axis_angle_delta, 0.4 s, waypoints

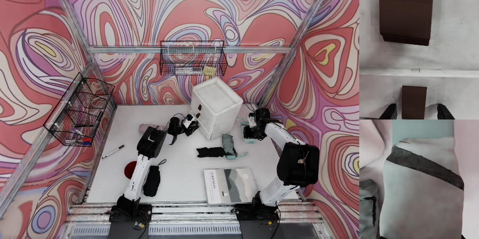R 392 -351 96, 39 -2 -92, -7 -100 0, 48. L 518 -45 37, 45 -87 -18, -89 -46 0, 38. Camera -131 68 882, 64 0 -77, -1 -100 0

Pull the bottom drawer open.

right position: 0.3 0.0 1.4; rotation: 0.03 -0.53 0.84 1.9; gripper: 0.6
left position: 0.0 -0.1 -0.3; rotation: -0.17 0.97 0.14 0.8
